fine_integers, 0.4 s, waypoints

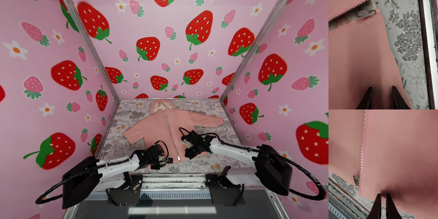R 149 -97 42, -6 35 -93, 49 -81 -34, 9. L 113 79 27, 11 -47 -87, -98 7 -16, 30. Camera -52 63 799, 64 0 -77, -1 -100 0
14853,-9688,4150,-26832,-7127,-437,917,11346,7851,2706,18833,-21088,6392,2981

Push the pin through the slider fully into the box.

16856,-9624,3650,-26676,-7291,-699,680,11331,7743,2722,18698,-21093,6377,2922
